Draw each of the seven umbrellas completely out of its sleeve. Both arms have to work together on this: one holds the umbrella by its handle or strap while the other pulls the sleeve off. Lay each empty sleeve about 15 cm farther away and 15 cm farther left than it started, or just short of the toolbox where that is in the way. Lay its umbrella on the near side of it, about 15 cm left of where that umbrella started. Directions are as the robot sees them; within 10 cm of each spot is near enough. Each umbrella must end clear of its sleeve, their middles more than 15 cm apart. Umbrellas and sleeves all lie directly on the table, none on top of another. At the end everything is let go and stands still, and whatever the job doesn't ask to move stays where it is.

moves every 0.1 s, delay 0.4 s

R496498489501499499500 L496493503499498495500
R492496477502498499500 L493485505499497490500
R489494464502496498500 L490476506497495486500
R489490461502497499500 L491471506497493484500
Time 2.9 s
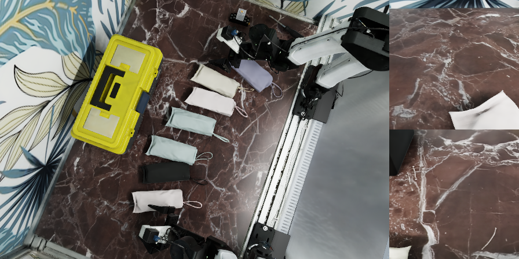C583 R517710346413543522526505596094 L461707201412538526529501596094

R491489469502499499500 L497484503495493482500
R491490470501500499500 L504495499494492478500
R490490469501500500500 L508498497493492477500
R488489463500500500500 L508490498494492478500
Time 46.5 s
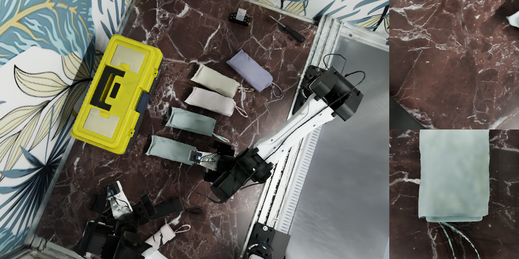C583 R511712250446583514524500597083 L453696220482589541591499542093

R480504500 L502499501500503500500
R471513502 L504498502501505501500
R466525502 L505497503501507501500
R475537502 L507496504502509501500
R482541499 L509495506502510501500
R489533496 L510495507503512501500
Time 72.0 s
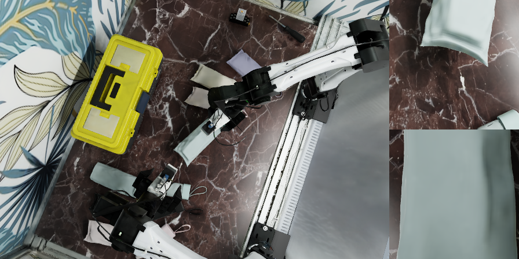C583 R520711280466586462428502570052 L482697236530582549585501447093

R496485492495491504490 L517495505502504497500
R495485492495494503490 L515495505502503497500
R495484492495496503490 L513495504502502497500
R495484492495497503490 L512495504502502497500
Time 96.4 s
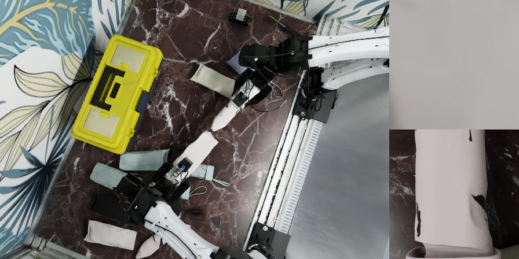C583 R540706300461583460427498568052 L492711243540578547577499436059

R506502498 L500499497
R503501499 L500499498
hold
hold
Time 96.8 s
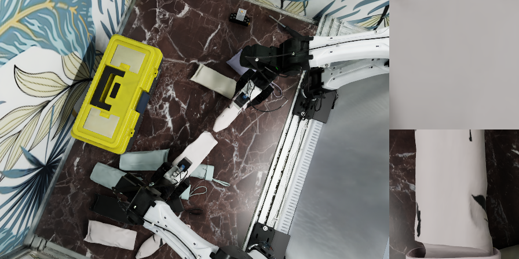C583 R542707299463583458426501567052 L491711243540580546576499435059

hold
hold
hold
R500501495500504500490 L494497500501496500490
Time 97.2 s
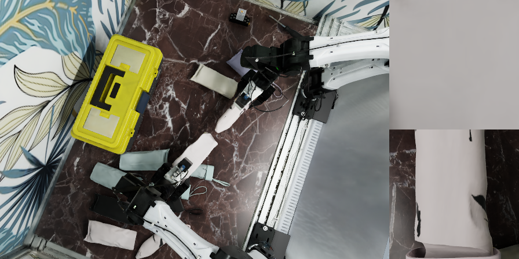C583 R543707299465584458426503567052 L491711242540580544576498435059

R501501490500508501490 L488494499501492500490
R500503482500515501490 L481492499501487500490
R496503477501520501490 L476491501502482500490
R488504473502526502490 L476490505502479501490
R481505472502532502490 L477488508503477502490
R473505472502536504490 L482486509503476502490
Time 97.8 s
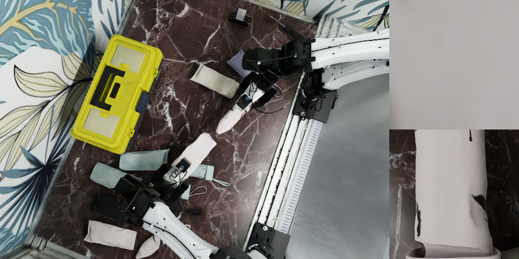C583 R545708295464583458428504569052 L490710241538581545579497439059

R467505473502538505490 L486486509504476502490
R467503484501534506490 L489488508504481502490
R464500482501533508490 L490490508503481502490
R459494476500533511490 L492491509503480502490
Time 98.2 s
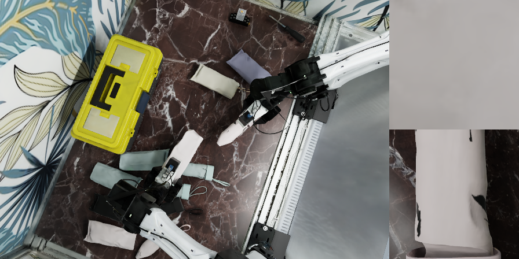C583 R547711282462585465439505579052 L483710241529581551589496455059

R459491475500529513490 L494491507503482502490
R461495472499529513490 L495490509503480503490
R461500474500531513490 L494489510503479504490
R465499479500526512490 L496491510503483504490
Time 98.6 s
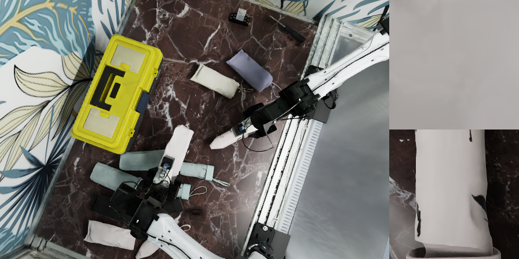C583 R545718274460589479460503591052 L482708242519581556596496473059

R467504481500524512490 L497490512503481505490
R469506484500524512490 L497491513503478505490
R471506488501519512490 L500492513503474505490
R477505493501514511490 L499490515504472505490
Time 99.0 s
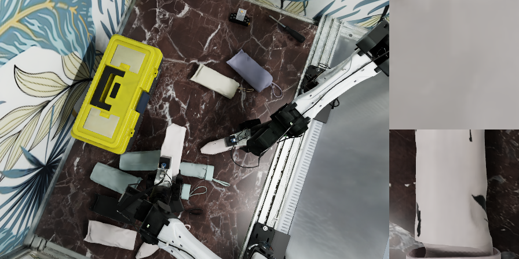C583 R540722264456589488478502597052 L483708242510581557599494491059

R484501502501510510519 L497490517504471506490
R487499504503508508519 L496490518504470506490
R488498505504507508518 L496492519504469506490
R491500507505506506500 L496492520505468506490
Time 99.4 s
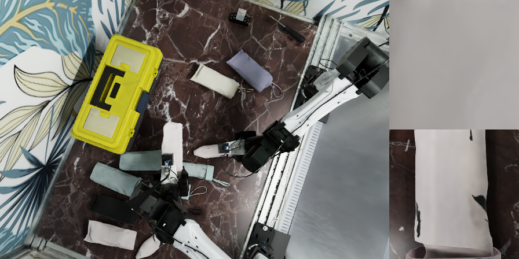C583 R535726259452587493492503600052 L486708244498583556599495511059

R492489507505505506500 L496493523505467507490
R493477507505505505500 L496493525506466507490
R498464507505504506500 L496494528506467507490
R504453509504504506500 L496497530506468507490
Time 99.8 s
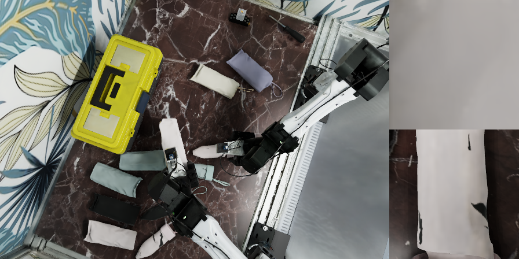C583 R534725258449586493495505600070 L490709248484584552594497535059

R507456511505504506500 L493499525506472506490
R513464522506506505510 L489505527505473505490
R519472531507507504510 L485504530506473506490
R521477536507508504506 L485503532507475507490
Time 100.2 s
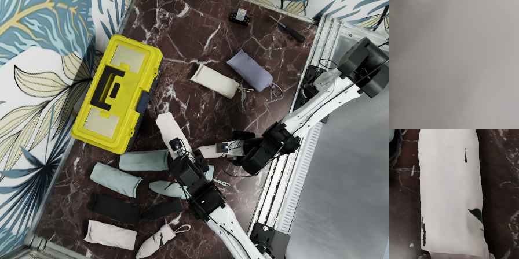C583 R534718258447584493496505600070 L494710256469584545582500557059

R523481543507509504500 L486507528507474507490
R522487548508510503500 L485512523506472506490
R518493543508509502500 L484508517506476506490
R515495545508511501500 L485511513506477506490
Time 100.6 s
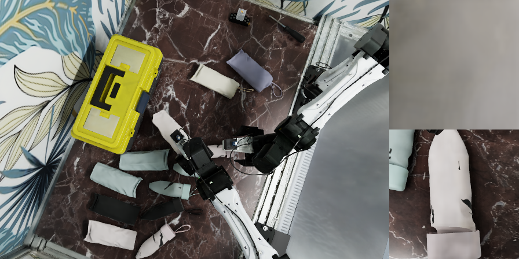C583 R538707261443582493498507600080 L494716263460585535569502572059

R514497549508512501500 L486514509506479506490
R510500543508511501500 L488510509506483506490
R510501546508512501500 L490507508505489506490
R509503547507513501500 L492501509506493506490
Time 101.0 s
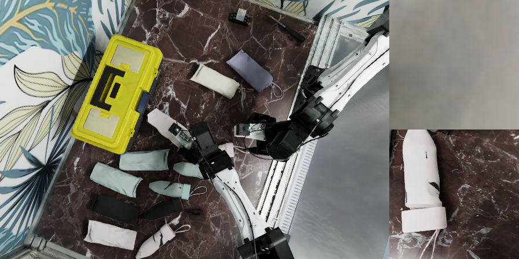C583 R544702270442581496503507600080 L492722267453584526553503585059

R509506554507514501500 L492497510506495507521
R509506555507515501500 L493497510506496506521
R506508550507515500500 L494497508505497506519
R505511546507514499500 L495497507504497505500
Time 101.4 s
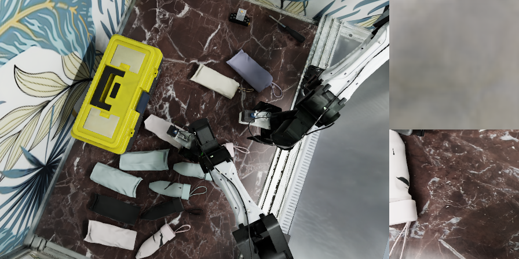C583 R547702280443582501511506599080 L491727267450584521544504590059

R502513541507513498500 L495485506504497505500
R500514538506512498500 L496474506503497505500
R498512529505510498500 L497464506503499505500
R497511521504507499500 L497458505504501505500
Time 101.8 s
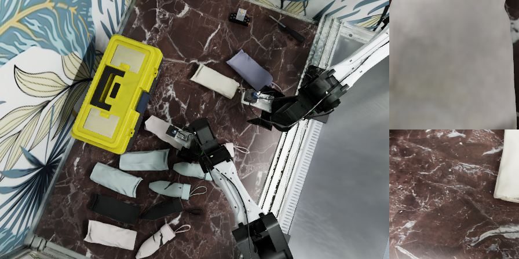C583 R549704294444582510526506596080 L491726268449583522543503590078

R497509515504505500500 L498456503504502504500
R497508513504504500500 L498458502504502504500
R498506512504504500500 L498465504504502504500
R498506511504504500500 L499471503503504503516
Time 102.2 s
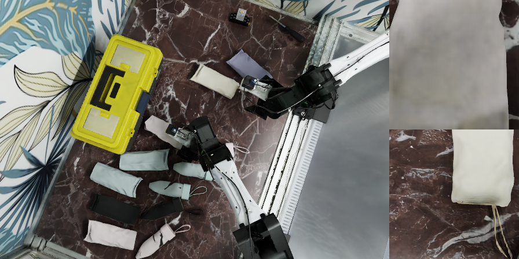C583 R548707302448583517537504593080 L490723268448583521542503591078

R498506511505503499500 L500475503503505503516
R499507512505503499500 L501474505503506503508
R499506512505503499500 L501473507504506502500
R499505511504503500500 L501472508505506502500
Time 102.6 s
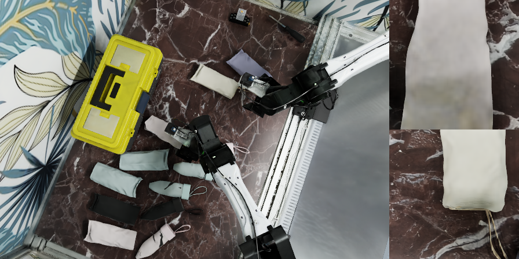C583 R547709304448584518540505591080 L490716268447582522543503590086

R499506511504503499500 L501472508505506502500
R500505510505503499500 L501475507505505502500
R501504509505502499500 L500477507505504502500
R501503508505502500500 L500480507506503502500
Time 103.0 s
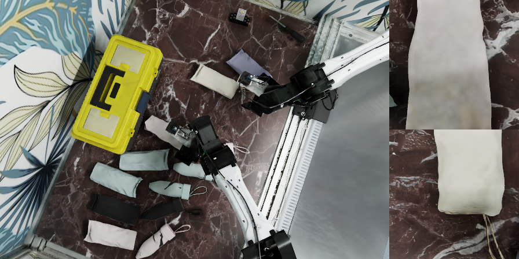C583 R547710305449584519542504591080 L491713268448582523548505588093

R501502508505502500500 L499481507506502503500
R501502508505502500500 L499481506506501503500
R501502508505502500500 L498481506506501503500
R501501507504502500500 L498484506505501502500
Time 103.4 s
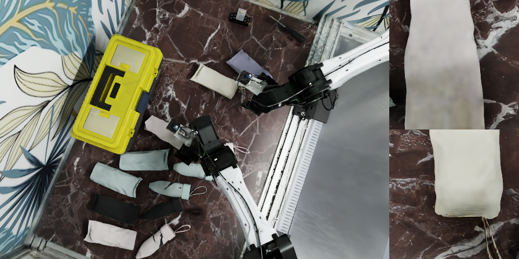C583 R546711306450584520543504590080 L492712268449583525551505586093

R500500505503501501500 L498490505504501502500
R500499503 L499496504
L500499503
hold
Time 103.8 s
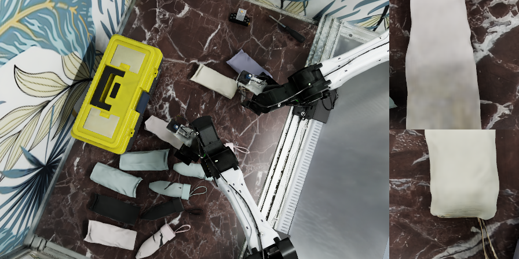C583 R547712307450584522544502590080 L492708269448581528551503586093

hold
hold
hold
hold
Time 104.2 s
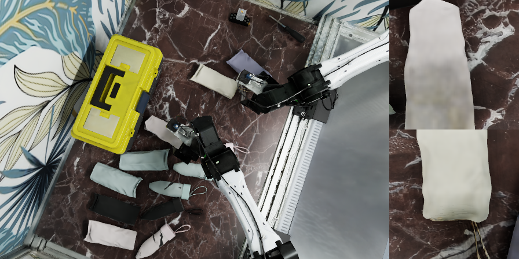C583 R547712308450583525545500590080 L491707270448580530552502585093

hold
hold
hold
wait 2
R490503499 L501500500499502499500
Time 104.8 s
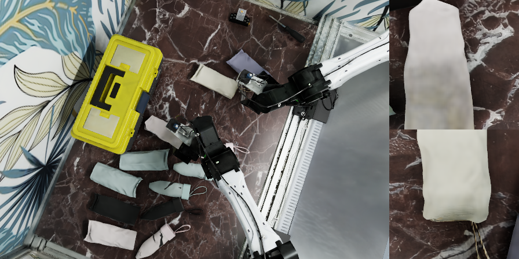C583 R547711308450583524544501590080 L491707270448580530552502585093

R480506499 L501499500499504499500
R472515503 L503496502499507499500
R467519506 L504493502499510499500
R471523504497499503500 L504490502499512499500
R478527501497497503500 L503488502499514499500
R488525499497497503500 L503488502498516498500
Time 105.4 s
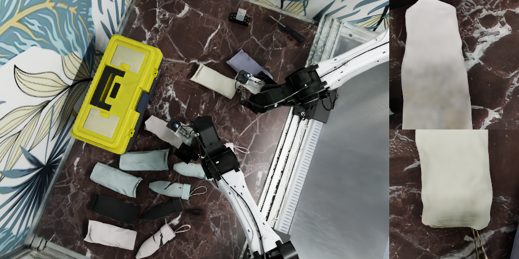C583 R544715309452584527545497589080 L492707271449580531555502584093

R492519500497497503500 L503488502498517498500
R493509499497498503500 L505486503498519498500
R493504499497499502500 L505484504498520498500
R495502498 L506483504498521499500
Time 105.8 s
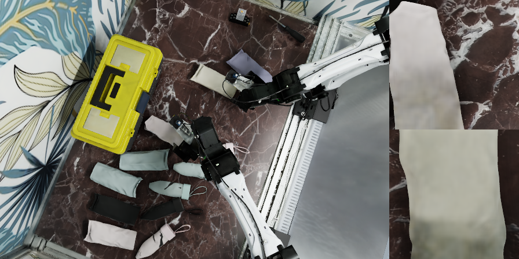C583 R539723312453584527546497589080 L493705272455581537565501576093

R497503498 L506483504498521499500
R499503497 L508485502498522498500
R499504497 L508485502498522498500
R499503498499499499460 L508485502498523498500
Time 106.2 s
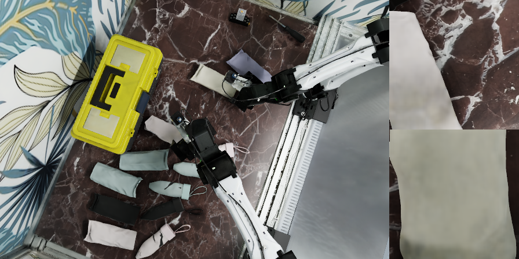C583 R538725313450583526545500589080 L494702273464583543577501563093

R499503498499499500460 L509486502498523499500
R499501499499499500460 L509488501497524498500
R499500499499500500460 L510491501497524498500
R499500499499500500460 L510493500496524498500
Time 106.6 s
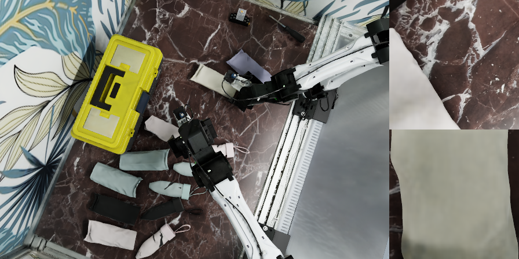C583 R537725312450583525545500589063 L496698274473584548588501547093

R499500499499500500460 L510498500495524497500
R499498499 L511503500494524496500
R499496499 L511506499493524496500
R498483498500495500490 L512507498493523496500
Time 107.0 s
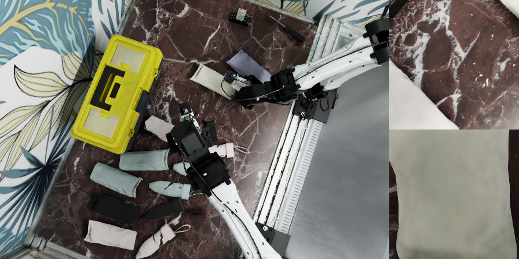C583 R537726312450583525544500590051 L497690276483583553596503527093

R497470497500491500490 L513506497494524496500
R496462496500484501490 L512506497495523496500
R493458496500481502490 L512506497495523496500
R492461497501477503490 L512507496495523495500
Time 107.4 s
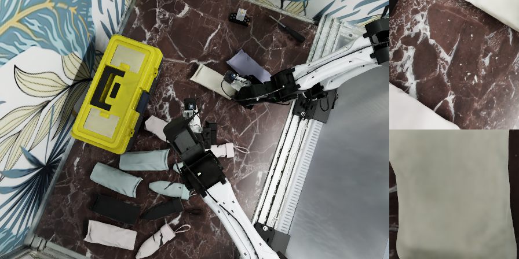C583 R537725312451583524544500590051 L499687277494584553600504505093

R493466495502474502490 L512508496495523495500
R495471494502471503490 L513509495495523495500
R494472493501470503490 L513510494495523495500
R493473493500469505490 L513511494495522494500
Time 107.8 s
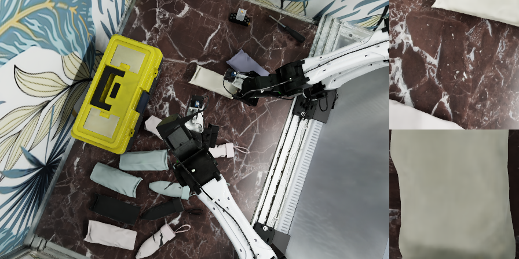C583 R538717312449585514530502595051 L501684278504585552599505484093

R491473492500468506490 L513512494496521494500
R491475491500467507490 L512514493496520493500
R492476490500467507490 L512516492497520493500
R492478489500466507490 L510518493498519492500
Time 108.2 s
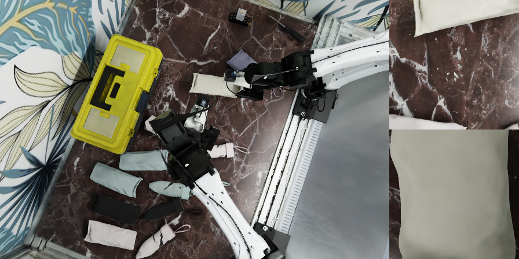C583 R539714312450586501505502600051 L502683278514586549593506463093

R493480489499466506490 L509521493498518492500
R494483488499466506490 L507525494499516491500
R495485487498467505490 L505528495500514490500
R496485487498475506490 L505523496500510490500
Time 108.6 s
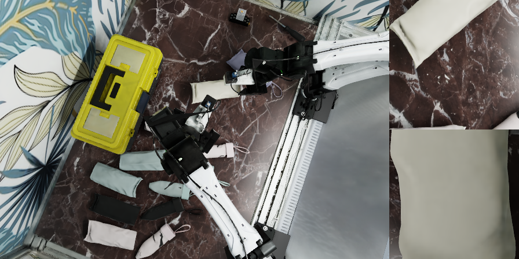C583 R539711313451586487478502597051 L504684278522586545584506447093

R496486487498478506490 L504523496500508490500
R496486488497481506490 L505522496500506490500
R496486490497483505490 L505523496500506490500
R495486491497486504490 L505525496499505490500
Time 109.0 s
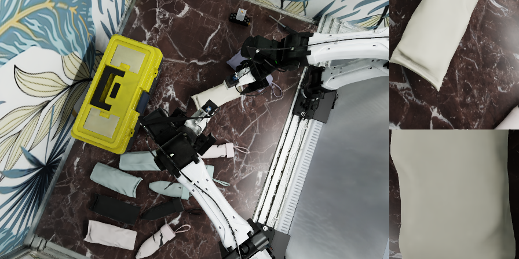C583 R539711312457586474452503588051 L503688277530585543577505436093

R496486491497487504490 L504525497499504490500
R496487490496488504490 L504524498499503490500
R497488491496489504490 L504524498499503490500
R497488491496490503490 L504523498498502491500
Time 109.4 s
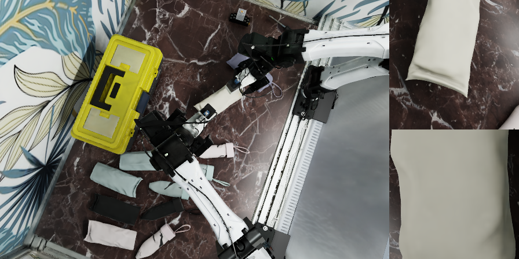C583 R539711311460586468440502580051 L503691277534583544573506432093

R497487491496492503490 L504521497498502491500
R496486492496495503490 L505518497497501491500
R497486492496497503490 L505516497497501491500
R497487493496497503490 L505515497497500491500
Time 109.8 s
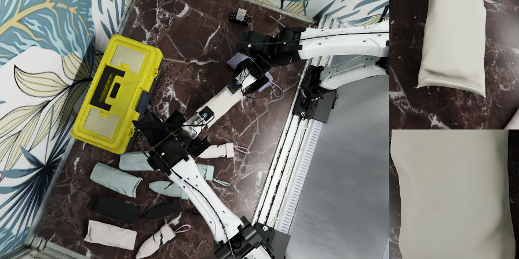C583 R539711311463586465433502574051 L503693277537582544571506430093

R496486493496498503490 L505514497497500492500
R496488494496498503490 L505513496497500492500
R498491495497499502490 L505512496497500493500
R500495497 L505509496497500494500
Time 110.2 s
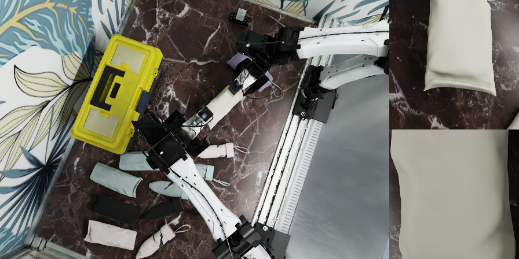C583 R539711310464586463431502572051 L503695277538582544570506429093

R501497498 L505504497498500496500
R500498500 L504501498
L502500498
hold
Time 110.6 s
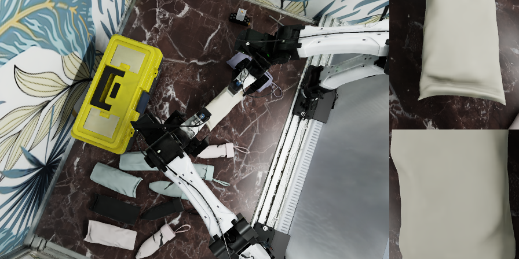C583 R538708309463584460430503571051 L503698277542580543571501429093

hold
hold
L499498500
L499498500
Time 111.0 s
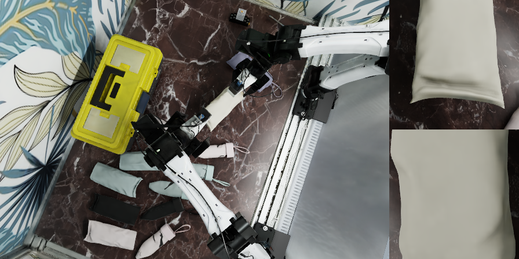C583 R538708308463583459429503571051 L504699276544580541570498429093

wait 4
L504499509
L508500517
L516503525501499501500
L522508531
L523518529
L519526524
L511532516499497501500
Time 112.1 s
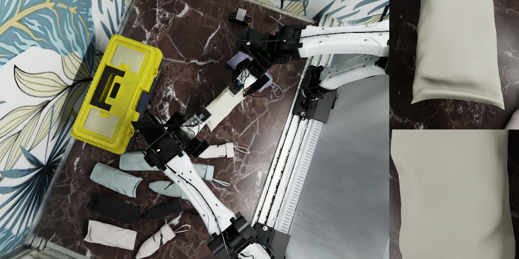C583 R538708308463583459429503571051 L505698278543580542571499430093

L506532513500497502500
L502526510501497502500
L500518509502498504500
L499509508503499504460
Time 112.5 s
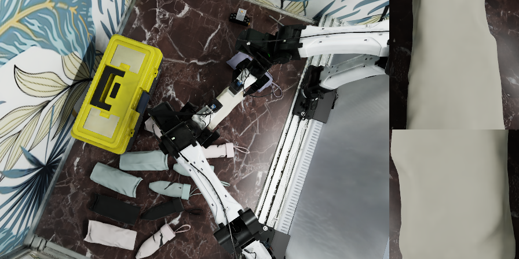C583 R538708308463583459429503571051 L513703284545579541570497428093

L499503507503499504460
L498498506502499504460
L498496504502499504460
L497495503501499504460
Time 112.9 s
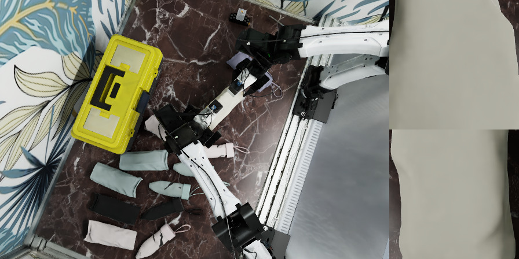C583 R538708308463583459429503571051 L514711284545579541571495430075

L496495502501499504460
R503500503 L491494496501500504490
R506500506 L486494491501500504490
R513499512 L477494481501500504490
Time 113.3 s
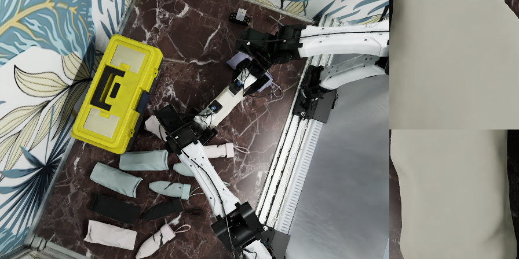C583 R538708309463584460429502571051 L514712284545579542571496430066

R519499516 L469495472500499503490
R518500512 L474495473
R520502509 L477497471498500503490
R520505506498499497490 L481498472497501503490
R520505506497499497490 L483498474497502503490
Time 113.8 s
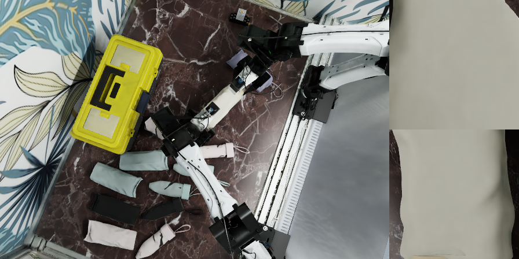C583 R540707313461584461430500571051 L509711282544578544572499430066

R519505503497498497490 L486498476497502503490
R516505500497498497490 L492498482497502503490
R516506497496497497490 L493497487498502503490
R516506494496497496490 L493496490499502503490
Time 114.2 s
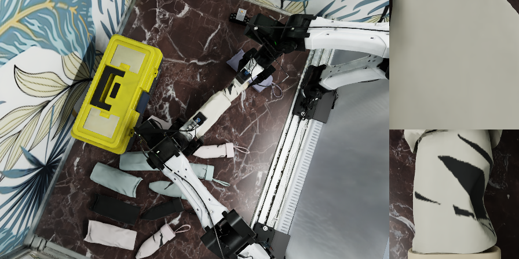C583 R543706318460584463431499572051 L501711275544578545573499432066

R516506494495498496490 L492496491499502503490
R516506493495498495490 L491496492499501503490
R516507493495498495490 L490496493499501503490
R516507493495498495490 L490497494499501503490
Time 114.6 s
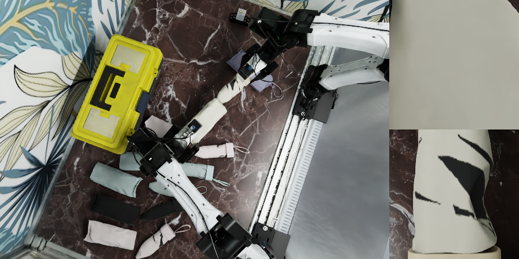C583 R545706321458583464431497572051 L499711270545578543572497431066

R515506492495498496490 L491498495499501503490
R514506491495498496490 L493500496
R513506489495498496490 L496502497
R512507488494498495490 L497502499
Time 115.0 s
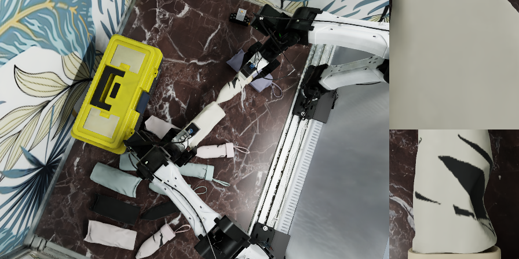C583 R546706322458584464431497572051 L497710268545578543572498430066

R512507488494498495490 L497502499
R512508488494498495490 L497502499
R511507490495499495490 L497502499
R508505493496499496490 L497502500
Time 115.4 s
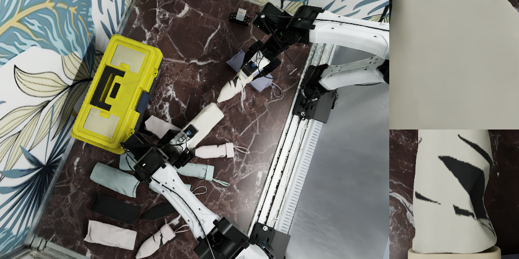C583 R547705323458584465431496572051 L496710267544579543571498430066

R504502496498499498490 L498502500
R501501498 L499502500
L500503500
L500502500
